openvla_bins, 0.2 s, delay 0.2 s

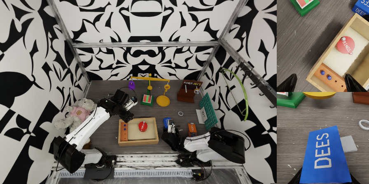R 230 277 899, 1 -32 95, 100 -4 -2, 54. L -69 145 781, 34 34 88, 64 60 -48, 78. Camera 903, 0 -62 -78

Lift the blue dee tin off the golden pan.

128 130 130 128 128 129 125 128 128 128 128 128 128 223
